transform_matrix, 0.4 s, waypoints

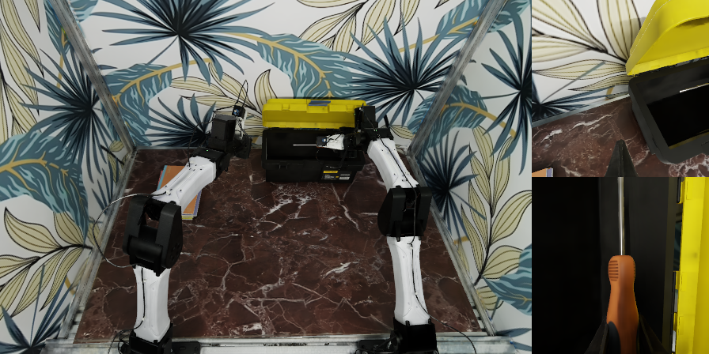R 647 -218 126, 60 33 -73, 77 -2 63, 27. L 581 106 219, 82 -29 -49, -33 -94 0, 0. Camera -116 48 897, 62 -2 -78, -1 -100 1
right matrix: -0.189 0.775 0.604 0.647 0.945 -0.025 0.327 -0.218 0.268 0.632 -0.727 0.126; gripper: 0.027
left matrix: 0.462 -0.334 0.822 0.581 -0.165 -0.943 -0.290 0.106 0.871 -0.001 -0.491 0.219; gripper: 0.000

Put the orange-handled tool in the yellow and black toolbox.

right matrix: -0.181 0.793 0.581 0.660 0.946 -0.021 0.323 -0.222 0.269 0.608 -0.747 0.061; gripper: 0.000
left matrix: 0.464 -0.333 0.821 0.581 -0.162 -0.943 -0.291 0.105 0.871 0.001 -0.491 0.219
